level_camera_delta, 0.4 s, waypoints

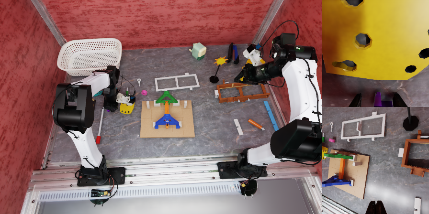R 295 590 453, -46 82 34, 89 43 15, 0. L -270 815 462, -17 99 -1, 7 0 -100, 37. Camera 831, -2 87 49, 100 2 0

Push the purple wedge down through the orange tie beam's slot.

R501500500500500500500 L498503499500500502463
